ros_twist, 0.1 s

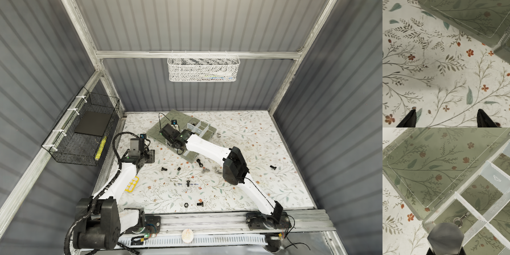R 412 151 118, 61 19 -77, 15 -98 -12, 15. L 323 296 114, 62 0 -78, 0 -100 0, 59. Camera -118 68 880, 63 -2 -77, -3 -100 0

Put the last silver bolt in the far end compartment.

right_twist: {linear: {x: 0.018, y: 0.022, z: -0.093}, angular: {x: 0.00, y: 0.00, z: 0.00}}
right_gripper: {position: 0.000}
left_twist: {linear: {x: 0.000, y: 0.000, z: 0.000}, angular: {x: 0.00, y: 0.00, z: 0.00}}
left_gripper: {position: 0.060}
